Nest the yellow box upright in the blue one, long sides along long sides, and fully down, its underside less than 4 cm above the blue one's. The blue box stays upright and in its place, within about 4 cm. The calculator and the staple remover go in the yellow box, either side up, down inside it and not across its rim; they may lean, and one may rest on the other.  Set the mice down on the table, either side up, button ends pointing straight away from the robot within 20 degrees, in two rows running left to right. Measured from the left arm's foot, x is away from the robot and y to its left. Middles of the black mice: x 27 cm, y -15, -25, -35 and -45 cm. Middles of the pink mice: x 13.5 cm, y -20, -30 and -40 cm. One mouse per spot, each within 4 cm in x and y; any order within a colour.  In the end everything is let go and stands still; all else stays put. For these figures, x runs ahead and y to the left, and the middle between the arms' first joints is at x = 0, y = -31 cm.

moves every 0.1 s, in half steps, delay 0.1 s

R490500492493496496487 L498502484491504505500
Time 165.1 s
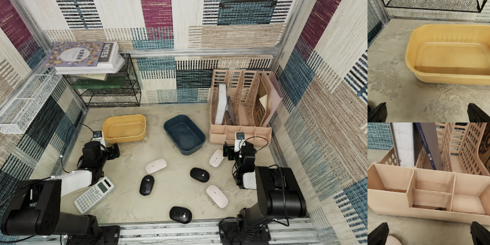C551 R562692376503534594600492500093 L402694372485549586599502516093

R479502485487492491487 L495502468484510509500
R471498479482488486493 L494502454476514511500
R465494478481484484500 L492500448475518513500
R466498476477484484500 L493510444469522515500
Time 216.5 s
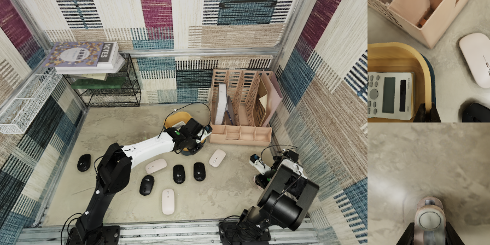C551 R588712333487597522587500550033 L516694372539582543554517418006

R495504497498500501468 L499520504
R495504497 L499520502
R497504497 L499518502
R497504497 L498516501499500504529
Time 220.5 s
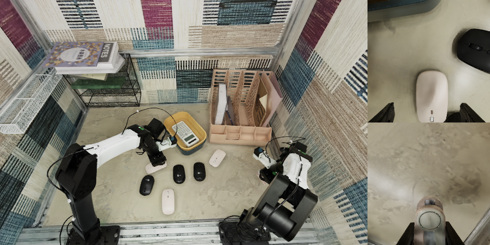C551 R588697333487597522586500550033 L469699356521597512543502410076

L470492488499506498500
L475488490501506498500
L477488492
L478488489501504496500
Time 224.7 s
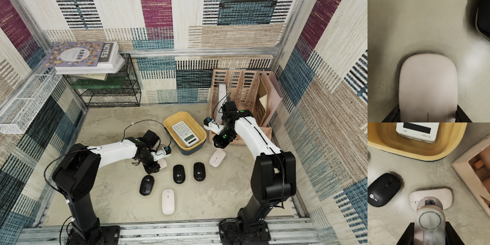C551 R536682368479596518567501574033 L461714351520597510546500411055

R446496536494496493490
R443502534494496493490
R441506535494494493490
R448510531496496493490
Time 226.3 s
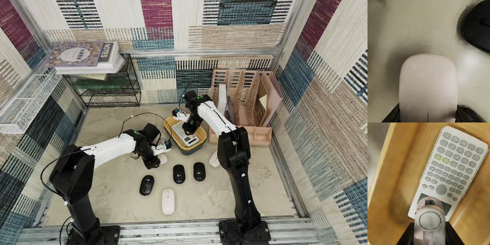C551 R503692390478597511553503584033 L462704353520598510546499411055

R496562509 L495476489
R494538514505502496490 L498474492
R495526512505502496490 L499474496
R498522507503502495522 L499476496
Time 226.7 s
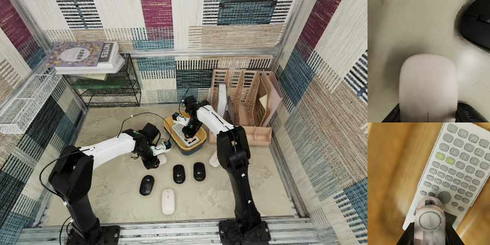C551 R503698391477597511553502584033 L461703352519598508546499411055

R499522504501502496522 L499482498
R501522502500502494520 L499492498
R500524500 L499500498
R500522500 L499504498
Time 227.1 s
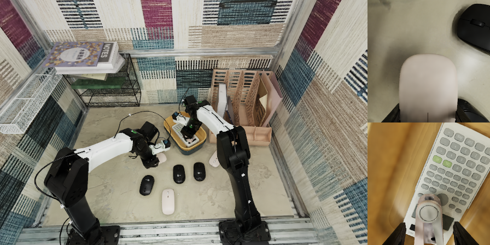C551 R502698392477597513554501584054 L461700351520597511546500411055

R499520496 L499504498
R501514496 L500504500
R501504498
L500504500
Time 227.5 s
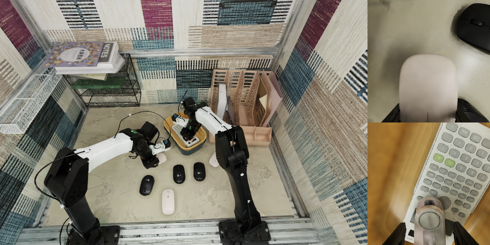C551 R502701391480597513554500584054 L461700351520597510546500411055

hold
R500468500
R500438500
R498434501
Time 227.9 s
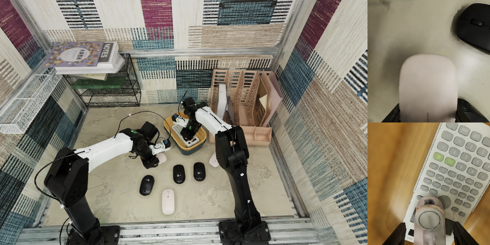C551 R502700391480597513554500584054 L461700351520597510546500411055

R499422498501500502500
R505422488498500501500
R506432486
R505430486498500501500
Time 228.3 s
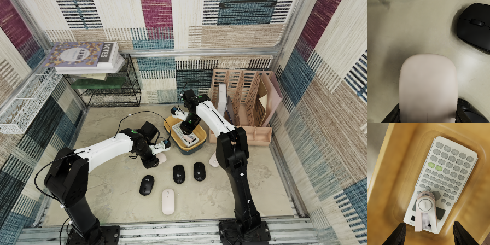C551 R502690393479596516554498584054 L461700351520597510546500411055

R506432484496500501500
R529456471496486495500
R553480458496472487500
R575500442493460481500
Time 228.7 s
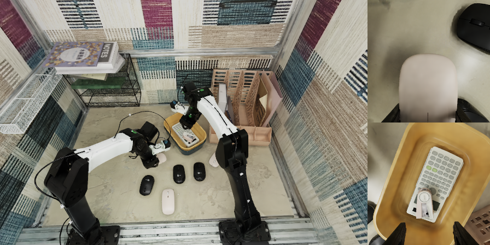C551 R502680393478596517552497585054 L461700351520597510546500411055

R587484445499454482500
R591464454508448485500
R589456455511446487500
R583462454508442485500
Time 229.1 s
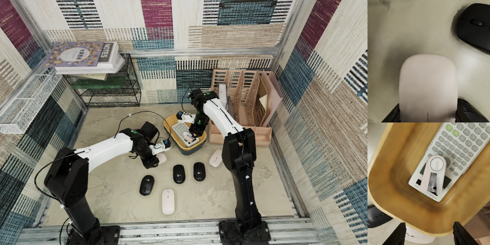C551 R514684384486599506535499594054 L461700351520597510546500411055

R581470457506442486500
R581482457504440484500
R586486451502440485500
R581488455503442487500
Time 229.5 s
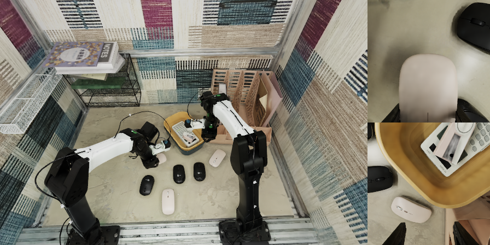C551 R526684377492600503510498600054 L461700351520597510546500411055

R570486460504448491500
R556484468504454493500
R536482480505466495500
R531482483503472495500
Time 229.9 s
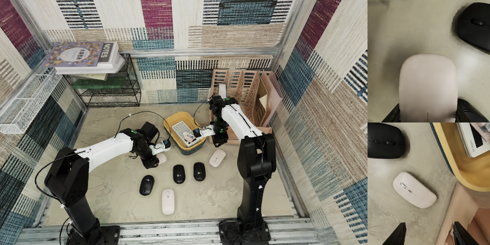C551 R536686372496600500488500599054 L461700351520597510546500411055

R530482481503476497500
R532482479501480498500
R532480479501482498500
R526478482503484497500
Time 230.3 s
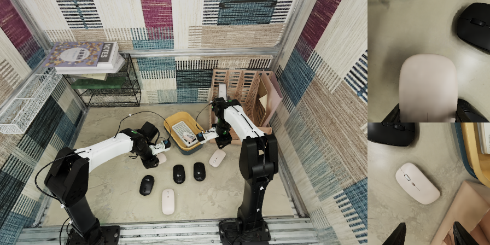C551 R540688370498600499478501598054 L461700351520597510546500411055

R524480481503484497500
R524482481501484498500
R524480483502486499500
R520478484502488499500
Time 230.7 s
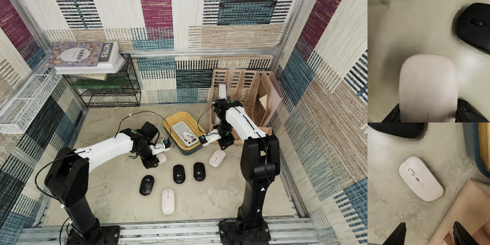C551 R542688369500600498472502596054 L461700351520597510546500411055

R515478486502492499500
R509476487504494499500
R507476488
R507476488
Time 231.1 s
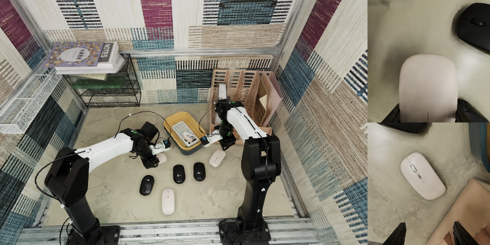C551 R544689369500600498470502595054 L461700351520597510546500411055

R507474488
R506478490
R505488488
R506498490
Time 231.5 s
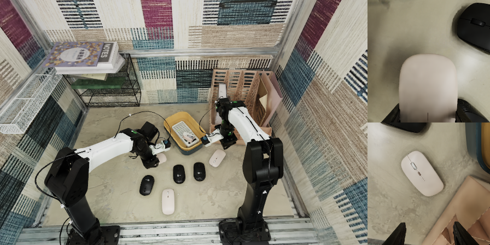C551 R544686368500600501468499595054 L461700351520597510546500411055

R504504493
R503504495
hold
hold
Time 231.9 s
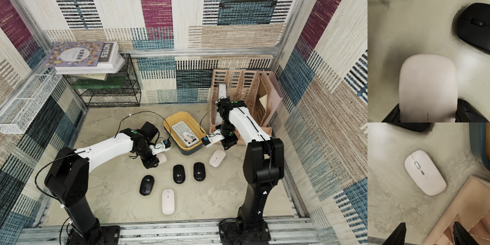C551 R545685367500600500468500595054 L461700351520597510546500411055

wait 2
L500500500510544506490
L500500500520590511490
L500500500529628515490
L500500500533648516490
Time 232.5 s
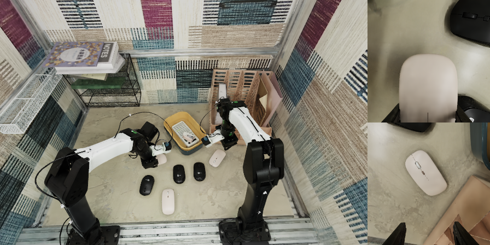C551 R545685367500600500468500595054 L461700351520597510526505404055

L500500500536656517490
L500500500536662519490
L521494478523632516490
L542486457511600516490
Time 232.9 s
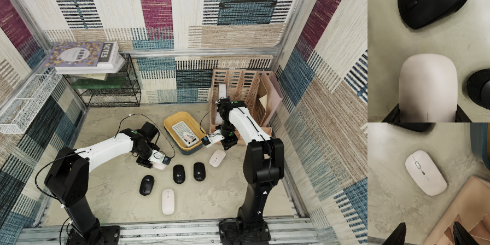C551 R545685367500600500468500595054 L461701352521597510457518412055

L539486460503562512490
L544482457497548511490
L541482453493540512490
L533484460493532512490
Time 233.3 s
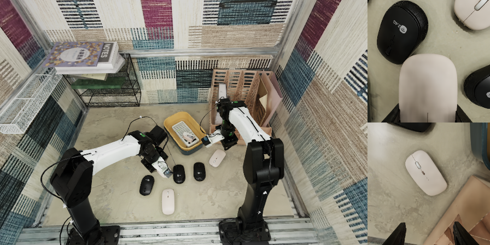C551 R545685367500600500468500595054 L469700346519598505428517433055

L540488448491534511490
L542490441489534513490
L536492449491530511490
L541492445489532511490
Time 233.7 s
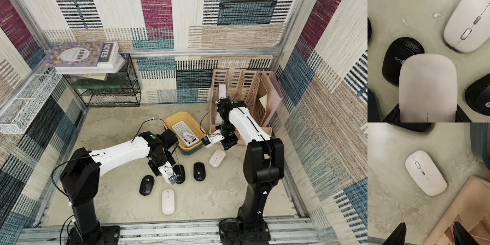C551 R545685367500600500468500595054 L477699339515599499417512446055

L542492443489534511490
L538492448488532509490
L542494441486534508490
L540496435484536509490
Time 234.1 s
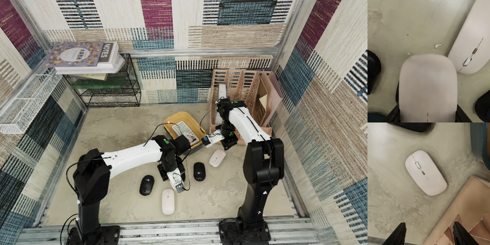C551 R545685367500600500468500595054 L486699332511599494409508459055

L538494442484532509490
L542496434481534507490
L543498430479536508490
L536496436479532508490
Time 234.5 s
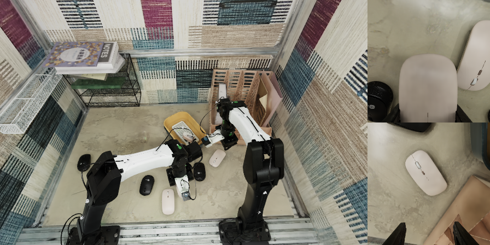C551 R545685367500600500468500595054 L494700325507599489404504473055

L533516437479532506490
L527532439479530506490
L519536449481526507490
L511544464485518504490
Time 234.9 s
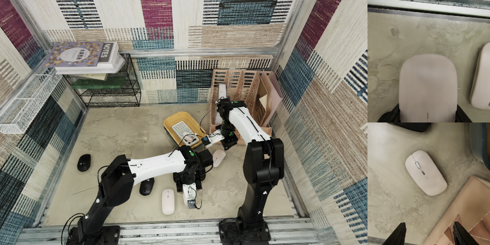C551 R545685367500600500468500595054 L502703318504598482401501487055

L500546477488512503490
L496538487492506500490
L493536489492504502490
L493526489492504502490
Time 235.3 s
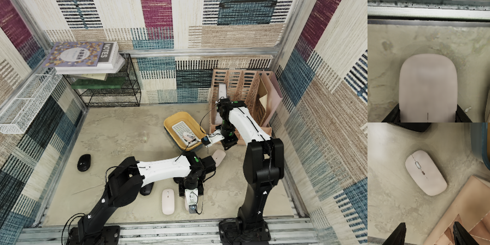C551 R545685367500600500468500595054 L504712314501598479400499494055

L493514489492504502490
L491504488492504502518
L491504488492504502518
L489504489492504502516
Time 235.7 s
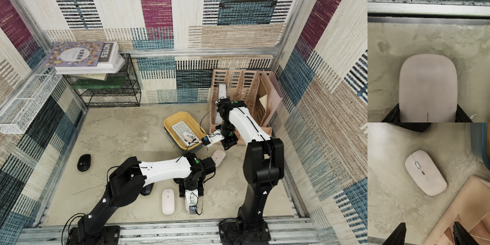C551 R545685367500600500468500595054 L504714314501598479400500494063

L489502491495502504500
L492500494
L493498496
L493472496
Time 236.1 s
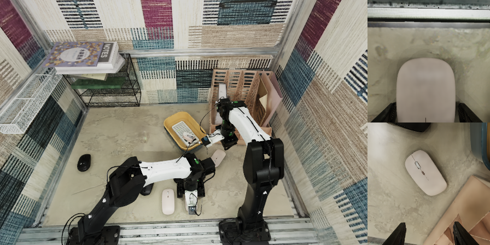C551 R545685367500600500468500595054 L504714313501597477400500495071

L495444497
L498414501
L505394503
L501414502
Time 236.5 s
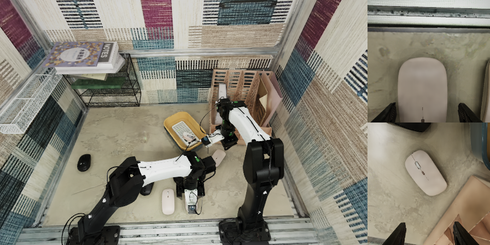C551 R545686367500600500468500595054 L504709313499597475400497496071

L495440497
L491460496
L498466499
L502466501502500493500
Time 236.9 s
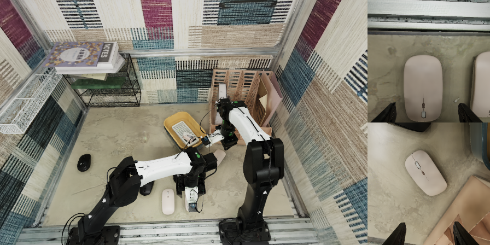C551 R545686367500600500468500595054 L503704313497597474400495496071

L505466503504500493500
L505468505504500493500
L505472505504500493500
L505482503
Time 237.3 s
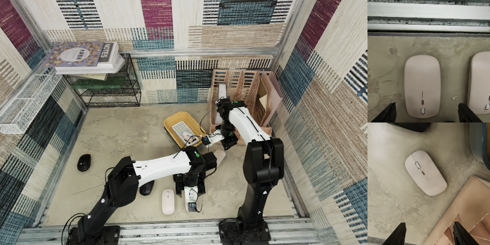C551 R545686367500600500468500595054 L503701313498597475400497496071

L502496501
L502504501
L502506501
L502506501
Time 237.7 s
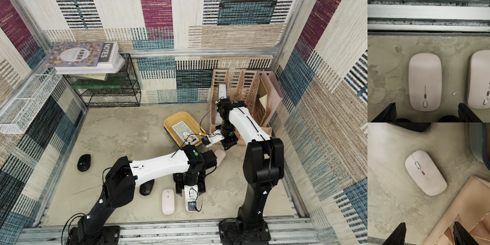C551 R545686367500600500468500595054 L503699313500597476400499496071

L500508500
L498508501
L498508501
L498508501
L498508501
L498508501
L472508510500486506508
L443508520503472510508
L420506526503460512505
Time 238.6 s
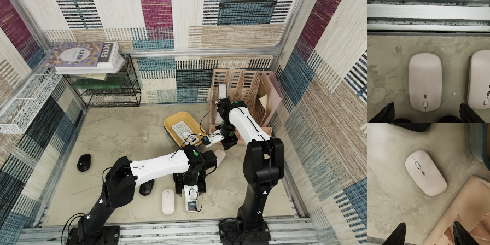C551 R545686367500600500468500595054 L502700313499597475400497494077

L415488538508450506500
L446476538512460499500
L450478537515460500500
L444488536513458503500
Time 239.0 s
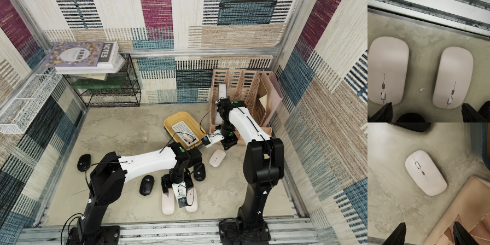C551 R545686367500600500468500595054 L488701316497597475404491475080

L447496527510464506500
L440494531510460506500
L436492538512456505500
L444492530509464504500
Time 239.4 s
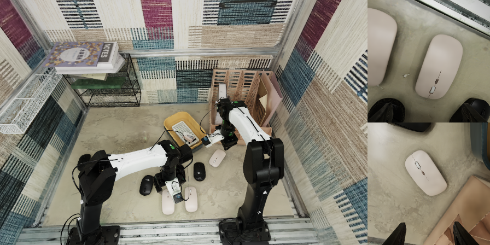C551 R545686367500600500468500595054 L479701319498597476410488458080

L438490532512462505500
L435490535512458505500
L443494526510464506500
L438492532510460506500
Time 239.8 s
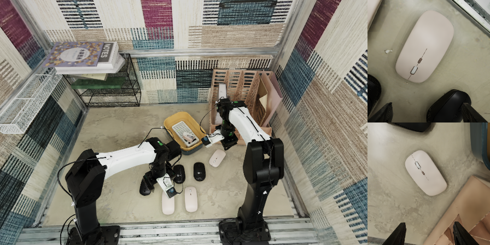C551 R545686367500600500468500595054 L469701323499598478420486442080

L432494533512458505500
L442496524510466506500
L435494528510462506500
L432494533512458507500
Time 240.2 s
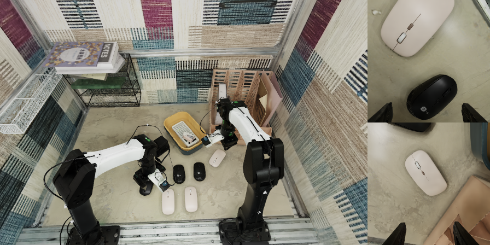C551 R545686367500600500468500595054 L459700326499598480432485428080

L440496525510466506500
L433496529510462508500
L429496530510460508500
L444498522510466506500
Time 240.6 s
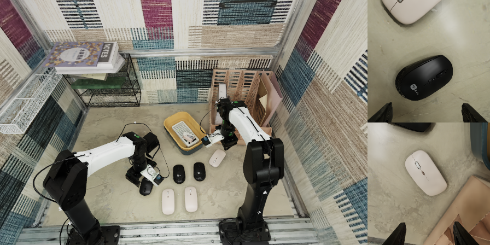C551 R545686367500600500468500595054 L450700330500598482447485417080

L437496526510464506500
L433496529510462506500
R472498489500490500526 L423496529510458508500
R444498478500480500526 L417496531510454508500
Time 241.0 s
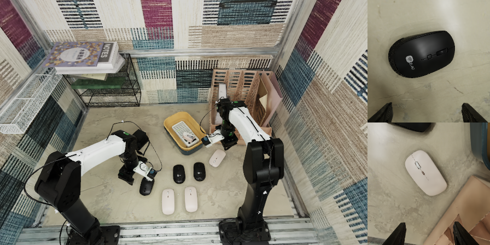C551 R545686367500600500468501595060 L440700333501599483463485408080

R444498476501480502514 L440496523510466508500
R432492473502478501500 L444496522510468508500
R430486472505476503500 L440498523510466508500
R442482477505480503500 L447498519508470506500
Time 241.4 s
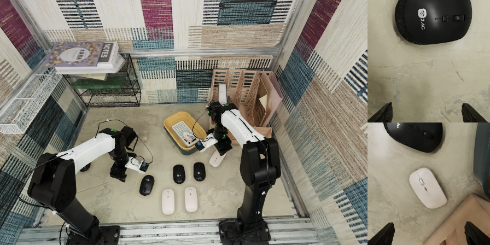C551 R536688363501600497458503591080 L430700336501599486481486403080

R432478473505478503500 L438498523508466506500
R430476472507478502500 L436496524508466506500
R441476475507482502500 L448496521508470506500
R436478470507480504500 L440496523510468508500
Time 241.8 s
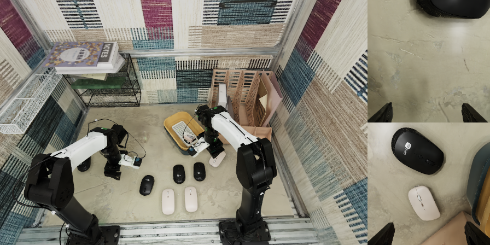C551 R525688359501600497446504584080 L421700339501599487498487401080

R434478470507478502500 L438496525510466508500
R444480476507482502500 L446496523510470506500
R434484472505480505500 L439496527508466508500
R430488473505478505500 L436496530508464508500
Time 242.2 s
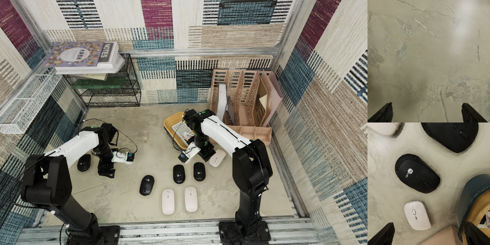C551 R515688354502600497436504577080 L413700341502599488513488402080

R438490480505482505500 L444496530508468506500
R428496478505478505500 L436498532508466506500
R424502479505478503500 L434500533508464506500
R427504483505480503500 L440500531506466507500
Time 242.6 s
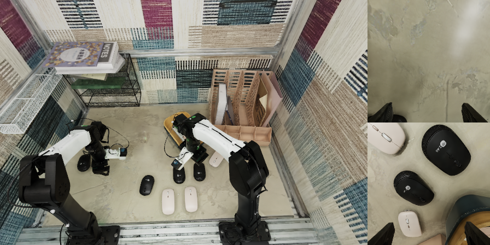C551 R506688349501600498427503569080 L404700344502600491529491405080

R423506478503478503500 L434500533508464508500
R421506478503478503500 L433500535507464509500
R424504479505478503500 L434502533506464507500
R419506477505476503500 L430502534506462507500
